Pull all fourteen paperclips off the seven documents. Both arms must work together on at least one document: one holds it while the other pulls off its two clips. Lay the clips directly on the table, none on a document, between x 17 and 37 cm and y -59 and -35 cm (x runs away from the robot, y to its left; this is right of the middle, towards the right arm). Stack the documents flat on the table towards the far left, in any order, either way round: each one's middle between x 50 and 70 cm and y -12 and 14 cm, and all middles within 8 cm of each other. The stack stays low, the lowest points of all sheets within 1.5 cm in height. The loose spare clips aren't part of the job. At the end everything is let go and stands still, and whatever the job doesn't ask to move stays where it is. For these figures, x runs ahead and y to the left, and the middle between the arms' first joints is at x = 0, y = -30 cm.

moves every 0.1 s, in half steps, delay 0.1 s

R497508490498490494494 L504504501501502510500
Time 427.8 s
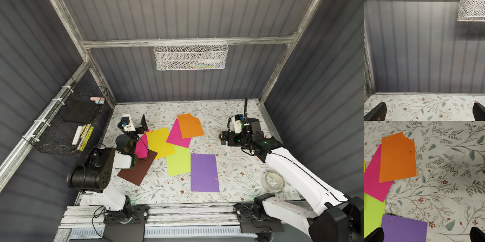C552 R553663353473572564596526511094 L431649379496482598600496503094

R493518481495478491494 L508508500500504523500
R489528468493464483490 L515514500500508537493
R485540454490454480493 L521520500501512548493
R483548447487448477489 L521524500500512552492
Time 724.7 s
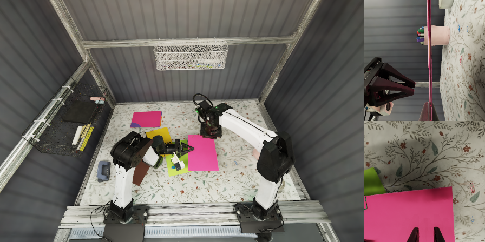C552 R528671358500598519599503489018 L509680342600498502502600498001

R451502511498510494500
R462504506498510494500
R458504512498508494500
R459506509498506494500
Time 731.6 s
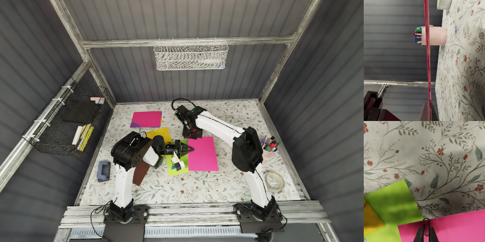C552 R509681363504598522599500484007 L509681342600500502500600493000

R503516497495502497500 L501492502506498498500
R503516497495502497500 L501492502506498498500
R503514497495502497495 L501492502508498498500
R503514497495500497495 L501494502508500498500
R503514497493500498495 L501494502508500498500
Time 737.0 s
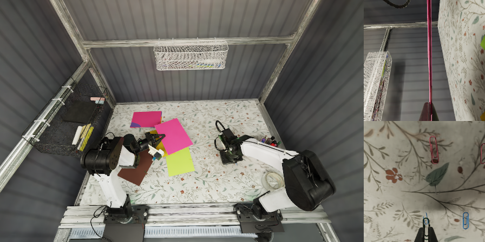C552 R557698333503599514599495514006 L468675363585502552497600500001

R491488482513488511500 L455538556472466505500
R488486485513490511500 L463538545474472505500
R488486487511490511500 L458540551474470505500
R487486489513490511500 L453542554472466505500
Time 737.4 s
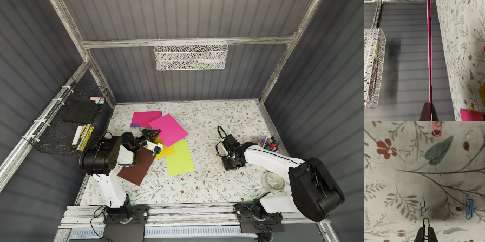C552 R558700327502599514598495517006 L462676371575505566496600497001

R487486491511490511500 L461540546474472505500
R487488489511490511500 L456544550472468504500
R487488489511490511500 L450548553470466504500
R487488491511492509500 L460548544471472502500
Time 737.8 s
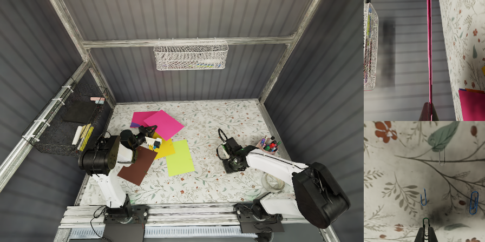C552 R559702324501599515598496521006 L455675379563506578495600495001

R486490494511492509500 L454552550469468502500
R485494498511492509500 L450560553468464503500
R485492500511492509500 L460564544467470501500
R485496504511494511500 L455570548467468501500
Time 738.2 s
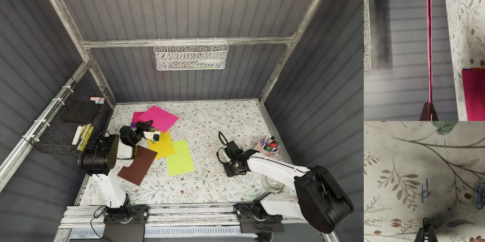C552 R559703320501599515597496523006 L447674388548507588495600494001

R483502507511496511500 L450576551463464502500
R485502506509496510500 L458572543465470501500
R487500506507496509500 L454570546467468501500
R488498503506496507500 L449574549465464501500
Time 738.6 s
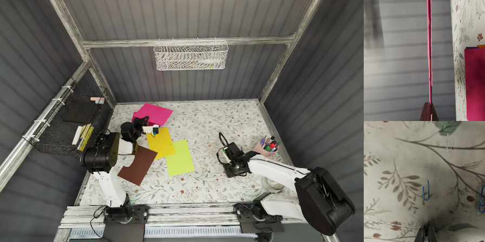C552 R559704321499598518597497524006 L440674396531510594496600491001

R488498501504498507500 L461576540467470501500
R489498499504498507500 L460582536467470501500
R489498499504498507500 L462590529467472501500
R489498499504498507500 L473588522467480501500
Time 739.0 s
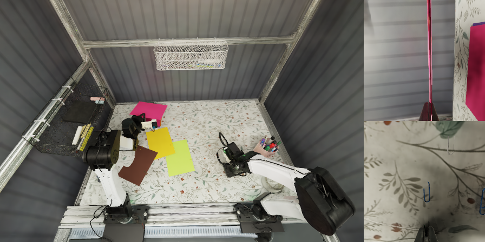C552 R559704321499598518597497524006 L432676404514512598498599488001

R489498499504498505500 L478590512467484501500
R489498499504498505500 L485588504468490498500
R489498499504498507500 L487588506470492498500
R489498499504498507500 L488588503470494498500
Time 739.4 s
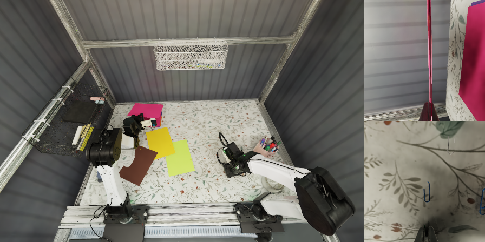C552 R559704321499598518597497524006 L428680407504516599499599484001

R489498499504498507500 L490584501473496499500
R489498499504498507500 L493578498473496499500
R489498499504498507500 L496574499475498499500
R489498499504498507500 L498570499477498498500
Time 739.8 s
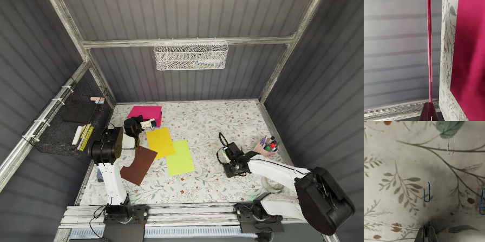C552 R559704321499598518597497524006 L425685407500519598500598481001

R489498499504498507500 L498570499477500498500
R489498499504498507500 L499566498477500498500
R489498499504498507500 L502556499479502498500
R489498499504498507500 L506550498479502500500
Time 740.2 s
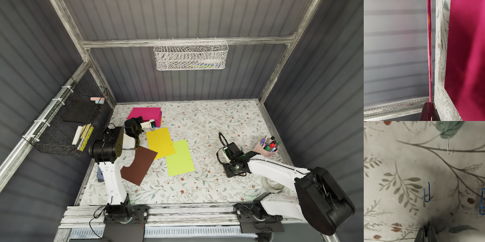C552 R559704321499598518597497524006 L424688408498521598501598479001

R489498499504498507500 L508550498479504500500
R489498499504498507500 L507552496479504500500
R490498501504498507500 L510552497479504500500
R490498501504498507500 L509552495479504500500
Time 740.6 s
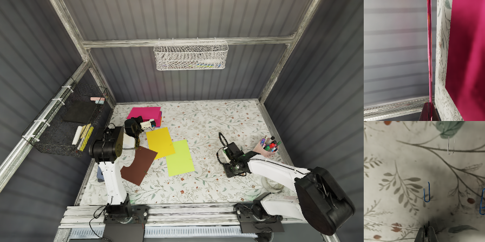C552 R559704321499598518597497524006 L423688408497521598501598479001

R490498501504498507500 L508548492481504499500
R489498499504498507500 L508538492483504498500
R489498499504498507500 L507526494487504499500
R489498499504498507500 L507516496494502500500
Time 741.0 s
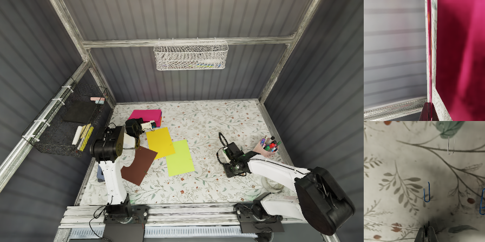C552 R559704321499598518597497524006 L423693408498528596501596472001

R490498501504498507500 L504506499
R490498501504498507500
R490498501504498507500
R490498501504498507500
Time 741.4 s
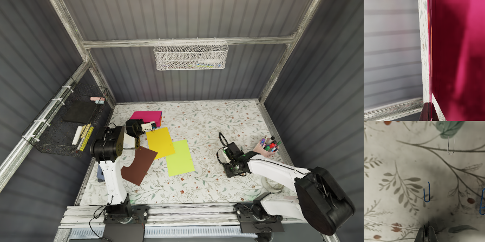C552 R559704321499598518597497524006 L424695407498530595501595470001

R489498499504498507500
R489498499504498507514 L500498500500500500524
R490498501504498507511 L500498500500500500524
R489498499504498507507 L500498500500500500517
R485498498503498510500
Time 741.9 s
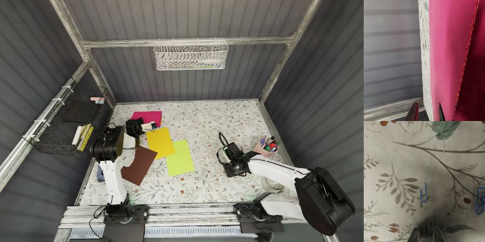C552 R560704322500598519597495524017 L424695407498530595501595470024

R485498498503498510500
R485498498500498508500
R485498498500498508500 L501504496490500501500
R485498498500498508500 L501510489479500500500
R485482498500498508500 L500516484469500500500
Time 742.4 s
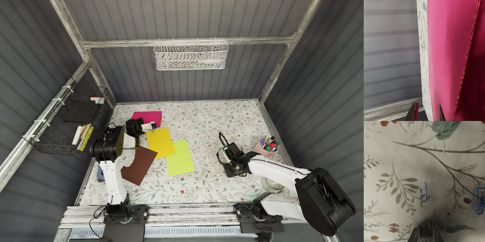C552 R559704322500598519597495524017 L424696407498533595501595468024

R485466498500498508500 L499508480465500499500
R466442499503492510500 L500494477471500500500
R449418504507486511500 L501490473475500501500
R445414511511486511500 L501494473482500501500
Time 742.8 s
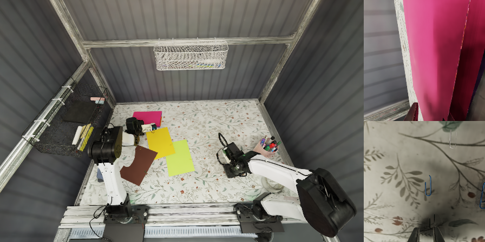C552 R558702320499599517596496527017 L424699404498547588502588453024

R434432510511490509500 L500494469486500502500
R426456502506492507500 L499490467490500501500
R417468500506492507500 L498484463492500502500
R411472508508496506500 L500472461
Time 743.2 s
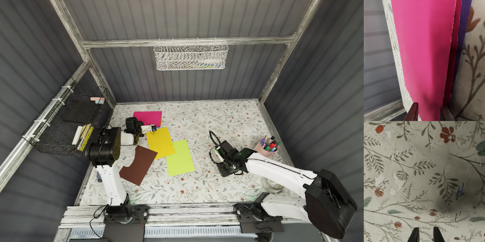C552 R547695320493598518593499537017 L424701400499554584502584446024

R409472515512498507500 L500464461496500501500
R402470521515498508500 L500458461
R401470525515496510500 L497436466502502499507
R399468526516496512500 L493420469504506501507
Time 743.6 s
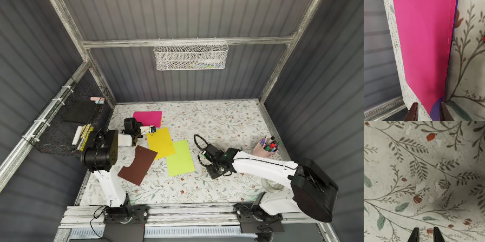C552 R533696318493598517590499544017 L424696395499556583502583444026

R397468526516496512500 L492408471506508500500
R394468523516496512500 L486402473510508499510
R394468521516496512500 L486408473510510499510
R396468520516494512500 L486414471510512499505
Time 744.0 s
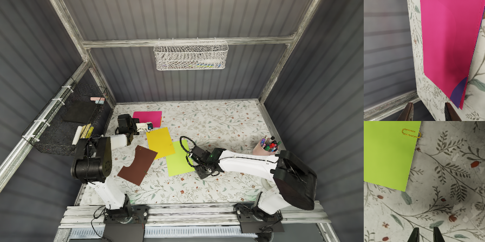C552 R519696319490598519587499549017 L423682393501550587500587450037

R396468520514494513500 L491428474508512500506
R396468520514494513500 L494436477508512500506
R395468518513494511500 L497442480508512500500
R395468516513492511500 L498458484506508500500
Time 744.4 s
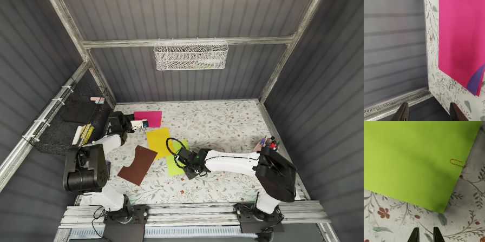C552 R504696319487597520584500554017 L420671391505545589499589455045

R394466515513492511500 L499468488504506501500
R400466513511492509500 L502476491
R402468512511492509500 L502480493
R404468512510492508500 L498478494
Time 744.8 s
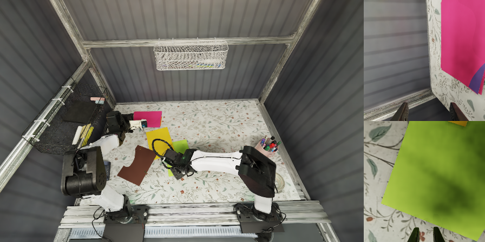C552 R488696320483596522580501560017 L420669390508545589497589455046

R405470509510490508500 L498478494
R405470508510490506500 L497478497
R407468507510488506500 L498486499
R407468507512488505500 L499496498
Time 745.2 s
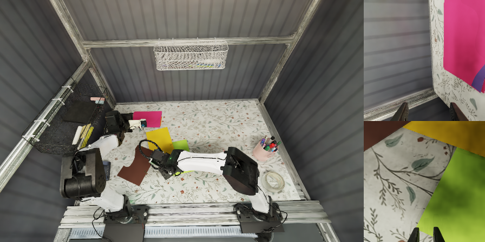C552 R473696320479595523577502564017 L420666389508543590497590457046

R408470505511488503500
R410472504511488503500
R414472505509488504500
R445472505509490502500
